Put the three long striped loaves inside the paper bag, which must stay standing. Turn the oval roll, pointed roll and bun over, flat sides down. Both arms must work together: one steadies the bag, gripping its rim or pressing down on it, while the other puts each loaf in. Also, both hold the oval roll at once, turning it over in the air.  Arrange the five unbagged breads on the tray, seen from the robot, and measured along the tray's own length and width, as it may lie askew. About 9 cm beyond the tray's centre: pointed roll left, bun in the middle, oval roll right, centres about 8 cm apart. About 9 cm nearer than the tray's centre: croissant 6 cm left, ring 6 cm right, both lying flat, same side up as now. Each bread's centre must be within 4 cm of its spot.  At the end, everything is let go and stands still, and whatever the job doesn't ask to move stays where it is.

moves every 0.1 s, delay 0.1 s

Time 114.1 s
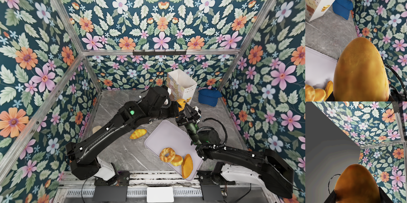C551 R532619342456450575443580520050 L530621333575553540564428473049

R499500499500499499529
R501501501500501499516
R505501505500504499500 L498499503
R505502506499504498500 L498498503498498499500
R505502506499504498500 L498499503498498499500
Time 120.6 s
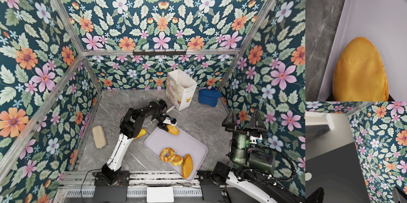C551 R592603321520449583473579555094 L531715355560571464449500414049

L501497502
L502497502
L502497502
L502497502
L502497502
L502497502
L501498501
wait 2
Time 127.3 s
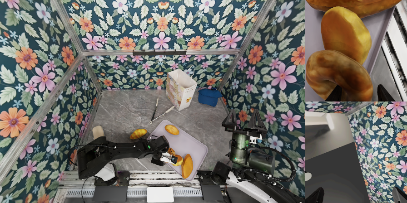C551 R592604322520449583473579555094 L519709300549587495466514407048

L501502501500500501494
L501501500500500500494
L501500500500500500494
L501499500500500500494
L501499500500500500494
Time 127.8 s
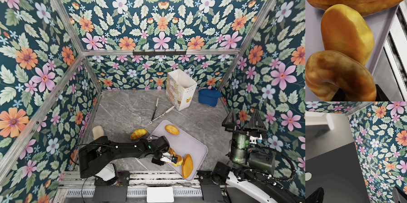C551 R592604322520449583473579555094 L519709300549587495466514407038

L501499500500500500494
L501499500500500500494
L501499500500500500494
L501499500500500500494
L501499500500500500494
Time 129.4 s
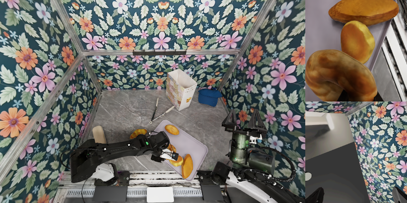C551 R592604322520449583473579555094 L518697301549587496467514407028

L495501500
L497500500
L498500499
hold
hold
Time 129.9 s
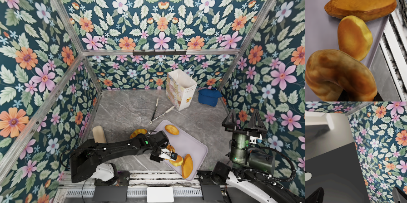C551 R592604322520449583473579555094 L517698301548587495466513407028

hold
hold
hold
L513502505505504502500
L527503510509508504500
L533503513510509505500
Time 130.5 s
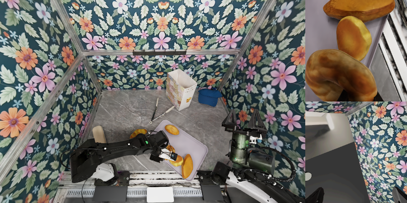C551 R592604322520449583473579555094 L518698302547588494463513408028

L540500517513511505500
L540498518515512506500
L533498516514510506500
L533497516515511507500
L532496516516512509500
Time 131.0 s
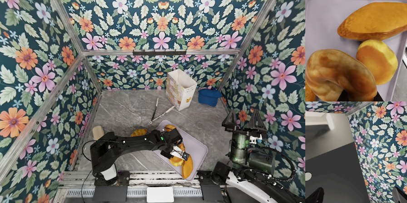C551 R592604322520449583473579555094 L533698307542591500450523416028

L528496514514511509500
L529499514515512509500
L528504515516513511500
L524505512513510510500
L525513512514511510500
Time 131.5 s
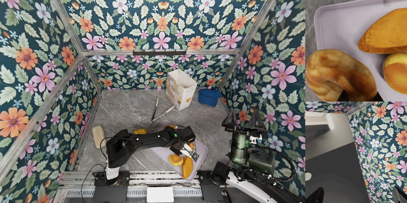C551 R592604322520449583473579555094 L548696313537593508436531430028

L525519512514511510500
L526521513514510509500
L521527510512508508500
L512528507510506506500
L511526506508505505500
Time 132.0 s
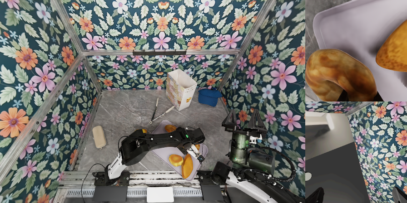C551 R592604322520449583473579555094 L555704317529595514425532441028

L512523506507504502500
L513520505507503501500
L513515504506502500500
L511513503505501500500
L509514502504501501500
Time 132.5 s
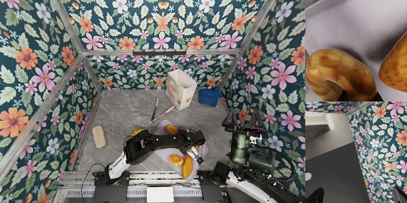C551 R592604322520449583473579555094 L557710318528595516423532445028

L507514501504500501500
L506514501504500501500
L506514501504500500500
L505514500504500501500
L503514499503500502500
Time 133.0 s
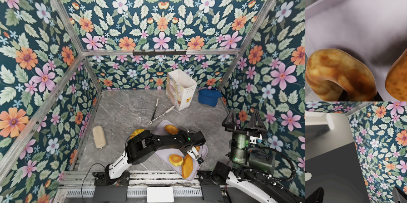C551 R592604322520449583473579555094 L558712319529594517423534446028

L501514499503500502500
L501512498503500502500
L501511498503500502500
L501510498503500502500
L501509499502500502500
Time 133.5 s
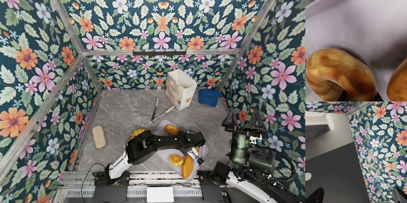C551 R592604322520449583473579555094 L559714318529594518423534447027

L500507500
L499503501
hold
hold
hold
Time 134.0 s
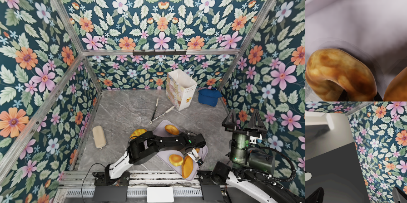C551 R592604322520449583473579555094 L559716318528594519422534447027

hold
L500499500500499500518
L500499500500499500518
L500499500500499500511
hold
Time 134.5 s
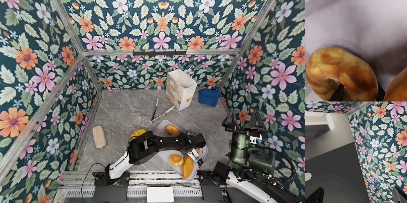C551 R592604322520449583473579555094 L559716318528594520422534447044

hold
hold
L497476497499500500500
L493453495498499500500
L484447491491495499511
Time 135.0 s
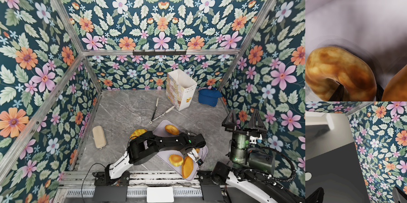C551 R592604322520449583473579555094 L557715318525595519422531446044

L478443487486491497511
L470453483480488496516
L463467481476486497511
L455481481474485499515
L455487480474485500510
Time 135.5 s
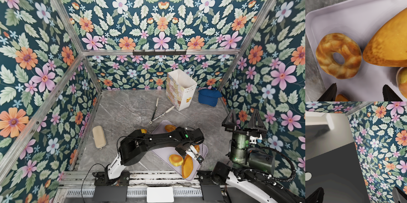C551 R592604322520449583473579555094 L548701313526596504431522431069

L468487482480489499506
L476486482481490497511
L480488483483491496510
L478490485483491497505
L484489489486493496500
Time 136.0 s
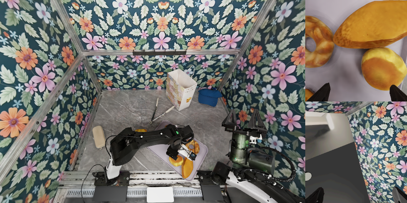C551 R592604322520449583473579555094 L536701307525596488441505419083

L489489490488494496510
L491490490489495496510
L491491491489495496506
L492491492490495496500
L492491493490495495500
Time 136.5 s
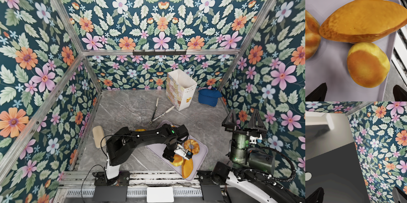C551 R592604322520449583473579555094 L532701305526594479447495415093

L493490492491496495500
L495490493492497495500
L498489495494498495500
L499489497495499495500
L499489498496499495500
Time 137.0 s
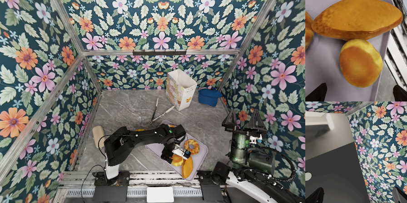C551 R592604322520449583473579555094 L530702303527593474451491414093

L499489498497499496500
L499489498497499496500
L499489498497500496500
L499490498498500496500
L499494498
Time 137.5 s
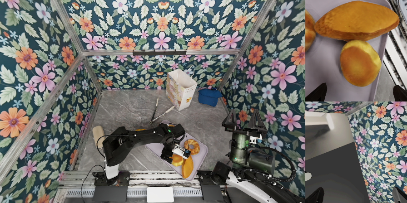C551 R592604322520449583473579555094 L530700303531591473452491413093

L499498498
hold
hold
hold
hold
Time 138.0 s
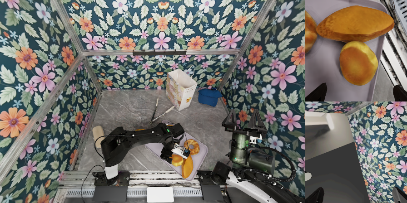C551 R592604322520449583473579555094 L530699303532591472451490413093

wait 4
L503516498503500505500
L506530495506500509500
L508544495508499513500
L506539495507499512500
L505532499506498508500
L505524504505497503500
L505518504504497502495
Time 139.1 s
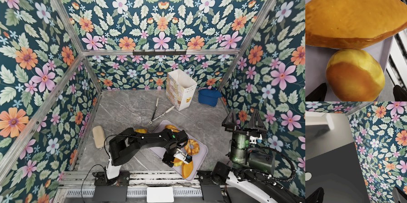C551 R592604322520449583473579555094 L532709300523594476451490413093

L502517501503498503495
L501513500502498503494
L500510500502499503494
L499510499502499504494
L498510499502499504494
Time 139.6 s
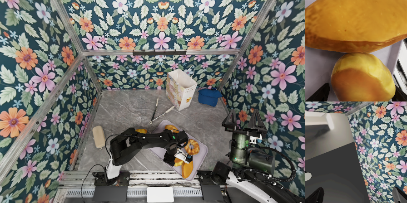C551 R592604322520449583473579555094 L533711301524595478452491413083

L499509499502499503494
L499505500501499502494
L499502501501499501494
L499501501500500501494
L500501500500500500494
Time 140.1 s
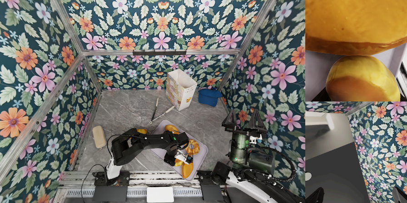C551 R592604322520449583473579555094 L533713301521596480453492412073

L500501500500500500494
L500500500500500500494
L500500500500500500494
L500500500500500500494
L500500500500500500494
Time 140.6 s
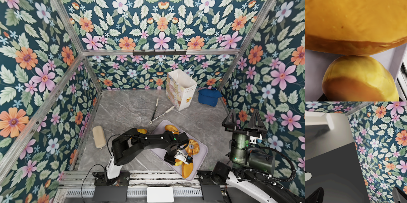C551 R592604322520449583473579555094 L533714301521596480453491412063

L500500500500500500494
L500500500500500500494
L500500500500500500494
L500500500500500500494
L500499500500500500495
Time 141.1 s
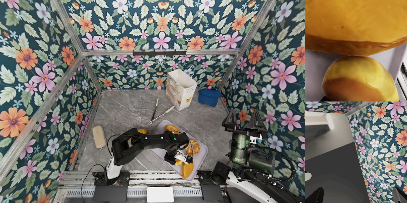C551 R592604322520449583473579555094 L533714301521596480453491412059

L500499500500500500507
L498476502
L496452504
L498452504
L500459504501500497500
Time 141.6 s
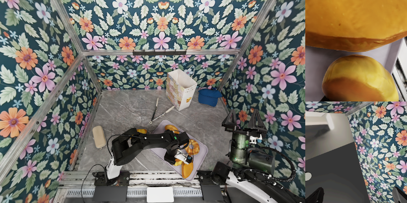C551 R592604322520449583473579555094 L533708301519596479454490412059

L497474502
L496485501
L498487502
L500486502
L502486503501501497500
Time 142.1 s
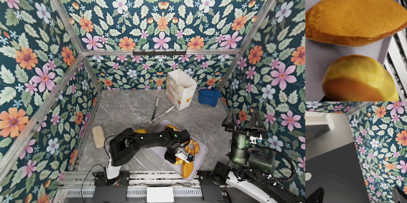C551 R592604322520449583473579555094 L531705300518596479454489412059

L503488503501501497500
L503492503
L501498501
hold
hold
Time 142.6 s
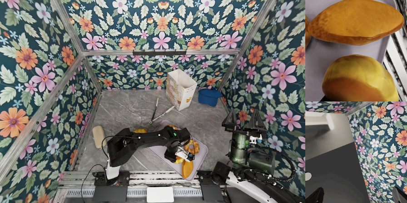C551 R592604322520449583473579555094 L532702301520596480453491412059

hold
R492502502502499493500 L495493509500497492500
R484505505504498485500 L489486518500494485500
R474508508505497478500 L485479525501491478500
R468509509506494475500 L488476527501491475500
R463507508508491474500 L494477526501493473500
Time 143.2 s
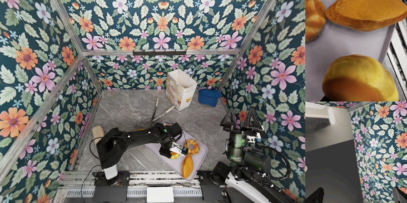C551 R588606324514444582488581557094 L525696309537592484461500408059

R462507507508490473500 L496479525501494473500
R461507507509490473500 L496479524501494472500
R459508508509490473500 L496477524501494472500
R459509507509490473500 L496474525502494471500
R462507504511490474500 L497472526503495470500
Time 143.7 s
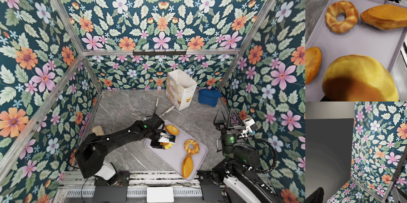C551 R576612330488440579511578561094 L517688320564577494477511403059

R465504499514491475500 L496472525503495470500
R466502497516491476500 L496471525503495470500
R466503496517490476500 L496469525503495470500
R468502495518490477500 L496468525503495469500
R469502493519490477500 L495466525503495469500
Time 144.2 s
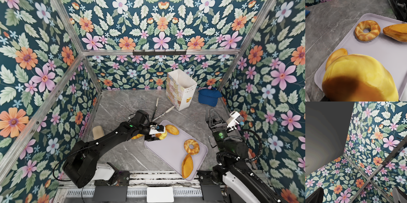C551 R563619336460444572528568568094 L510680332584554506495520402059

R469501492519490478500 L493465526503495469500
R469502491520490478500 L492462526504495469500
R470503491521490479500 L491461526505495469500
R470503492522489480500 L491461525505495469500
R470502492523489480500 L490463525505495470500
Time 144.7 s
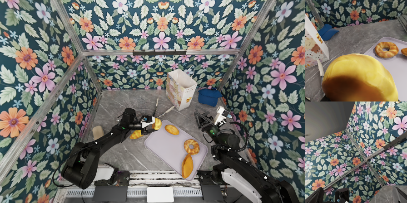C551 R550629339434454559535551579094 L504670344595523520516520403059

R470499492524488481500 L494471516505498478500
R470498493525488482500 L498477506505500485500
R470498494526487484500 L502482498505502491500
R469504496525486484500 L502491496503502495500
R468509498524485485500 L502499496501502497500
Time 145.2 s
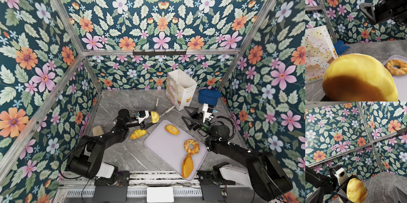C551 R537639343415467540531530590094 L502663348597506524522520405059

R467510497524484485500 L501501497
R477502494520488491500 L501502498
R477504495520488491500
R475509497519487491500
R478507499516489493500
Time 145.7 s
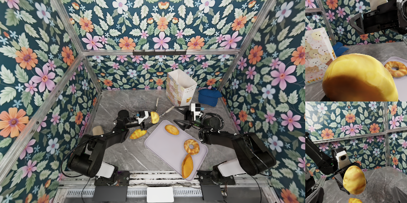C551 R527646345404477518517509598094 L502663348597504523521520404059

R477512501514489493500
R479512501513489493500
R477514503512489493500
R484510502508492495500
R486509501506493496500
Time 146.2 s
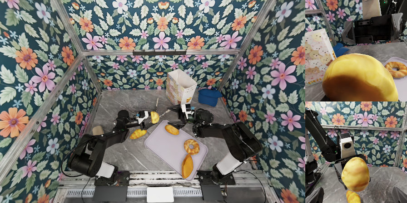C551 R519653346401485502502495600094 L502663348597503523521521405059

R487507502506494496500
R486507503505494497500
R488507503504495497500
R490507503503496497500
R490506502503497498500
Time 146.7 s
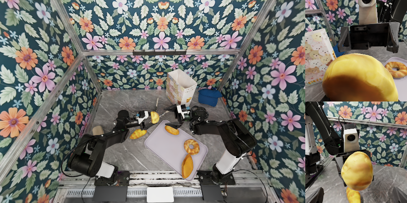C551 R515656346401490494495489599094 L502663348597503523521521405059

R490504503503497498500
R490505503502497498500
R491504503502497498500
R493502502
R495500502
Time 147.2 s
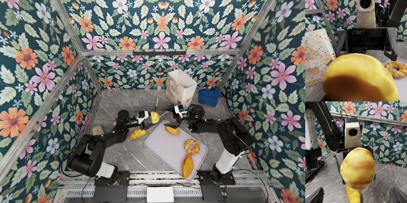C551 R513659347401493489490487599094 L502663348597503523521520404059

R496499502
R496498502
R496498502
R497498502
R498498502
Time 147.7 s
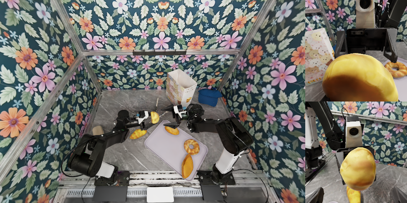C551 R512659347401494488489486598094 L502663348597504522521520404059

R499499502
hold
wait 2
R485497499
R470495498
R460494497
